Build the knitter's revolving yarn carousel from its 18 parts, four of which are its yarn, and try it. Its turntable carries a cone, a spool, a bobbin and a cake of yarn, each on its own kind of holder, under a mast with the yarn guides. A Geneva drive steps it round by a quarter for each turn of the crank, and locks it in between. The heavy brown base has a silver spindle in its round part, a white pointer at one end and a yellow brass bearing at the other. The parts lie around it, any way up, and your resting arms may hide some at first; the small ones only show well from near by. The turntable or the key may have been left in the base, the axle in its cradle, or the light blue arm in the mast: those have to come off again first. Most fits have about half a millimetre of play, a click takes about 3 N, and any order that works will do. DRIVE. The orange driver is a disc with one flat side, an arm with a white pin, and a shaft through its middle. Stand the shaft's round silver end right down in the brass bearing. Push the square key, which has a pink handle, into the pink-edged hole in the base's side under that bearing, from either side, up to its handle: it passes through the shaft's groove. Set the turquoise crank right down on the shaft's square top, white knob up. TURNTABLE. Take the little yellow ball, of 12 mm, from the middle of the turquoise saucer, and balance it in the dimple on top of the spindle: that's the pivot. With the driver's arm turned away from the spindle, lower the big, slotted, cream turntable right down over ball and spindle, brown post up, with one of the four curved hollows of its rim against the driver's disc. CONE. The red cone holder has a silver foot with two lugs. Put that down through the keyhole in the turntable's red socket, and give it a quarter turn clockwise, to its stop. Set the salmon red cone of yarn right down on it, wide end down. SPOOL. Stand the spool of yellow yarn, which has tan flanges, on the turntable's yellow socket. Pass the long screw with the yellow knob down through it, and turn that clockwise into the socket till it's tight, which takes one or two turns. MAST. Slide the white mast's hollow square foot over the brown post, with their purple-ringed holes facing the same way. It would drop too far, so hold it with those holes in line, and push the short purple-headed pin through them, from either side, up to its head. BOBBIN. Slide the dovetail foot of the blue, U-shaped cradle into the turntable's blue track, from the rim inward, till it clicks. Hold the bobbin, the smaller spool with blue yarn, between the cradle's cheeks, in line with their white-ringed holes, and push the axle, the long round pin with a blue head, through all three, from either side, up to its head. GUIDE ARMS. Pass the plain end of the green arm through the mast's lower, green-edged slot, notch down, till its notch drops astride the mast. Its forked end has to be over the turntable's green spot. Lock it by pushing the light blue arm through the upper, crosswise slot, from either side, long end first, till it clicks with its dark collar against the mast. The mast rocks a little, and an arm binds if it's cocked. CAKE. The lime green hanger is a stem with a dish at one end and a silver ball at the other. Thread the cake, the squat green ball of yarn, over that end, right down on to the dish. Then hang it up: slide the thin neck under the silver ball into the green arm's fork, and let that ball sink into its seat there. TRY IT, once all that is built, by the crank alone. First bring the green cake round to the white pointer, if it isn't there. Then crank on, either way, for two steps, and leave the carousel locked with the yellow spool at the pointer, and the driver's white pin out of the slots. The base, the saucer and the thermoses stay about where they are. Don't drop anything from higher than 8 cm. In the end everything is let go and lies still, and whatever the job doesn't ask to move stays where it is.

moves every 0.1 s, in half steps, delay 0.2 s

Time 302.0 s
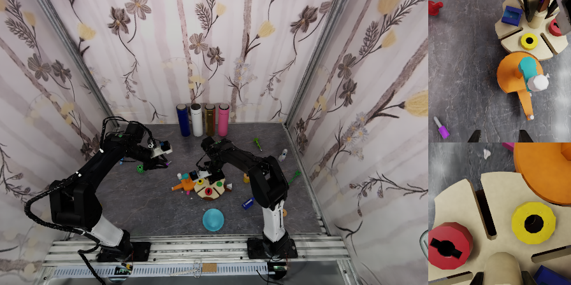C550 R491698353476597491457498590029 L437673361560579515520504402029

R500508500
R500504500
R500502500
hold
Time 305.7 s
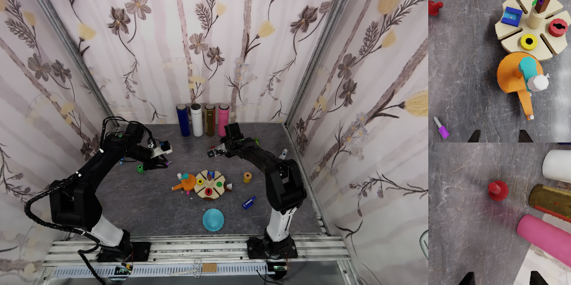C550 R510686397477575562461434564043 L437673361560579515520504402030

R462522523527500492500
R472510528527502494500
R474506528524502496500
R474506524522500498500
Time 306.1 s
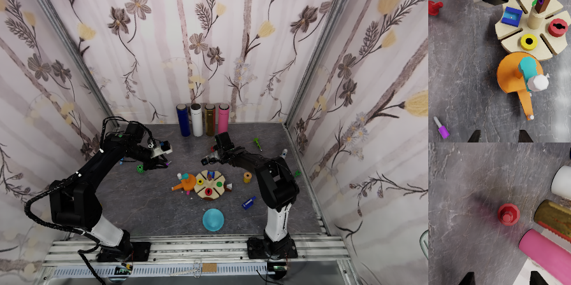C550 R503696396480572566455433559043 L437673361560579515520504402030

R476502520518498498500
R480498518518500500500
R482494519516500499500
R483496517516500499500
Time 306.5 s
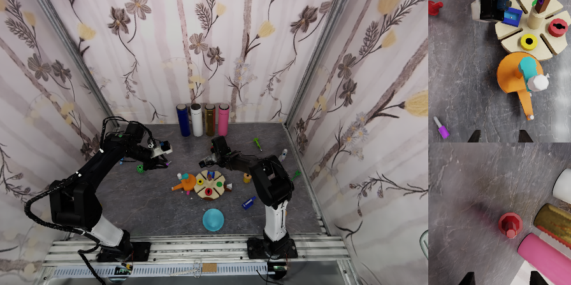C550 R500700397482569570453432556043 L437673361560579515520504402030

R483498515514500499500
R483500513512500499500
R487496513512500499500
R489490513512498499500
